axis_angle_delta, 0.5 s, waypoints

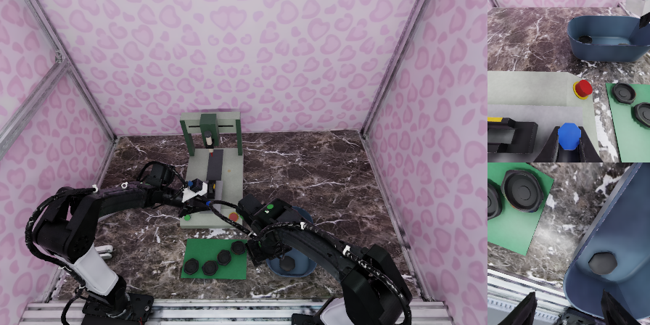R 164 -126 103, 1 0 -100, 53 -85 1, 62. L 313 86 96, 11 -87 -48, -99 -12 0, 19. Camera -123 -116 898, 62 10 -78, 12 -99 -3

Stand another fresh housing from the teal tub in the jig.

right position: -0.2 -4.5 -0.3; rotation: 0.02 -0.04 -1.00 23.0; gripper: 6.2
left gripper: 1.4
